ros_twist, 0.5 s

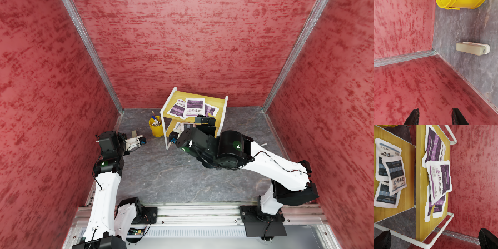R 226 5 411, 90 9 -42, 42 -9 90, 88. L 302 368 246, 85 18 -49, -48 -10 -87, 32. Camera -128 53 863, 64 0 -77, -1 -100 -1

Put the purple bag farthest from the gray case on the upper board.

finished: true
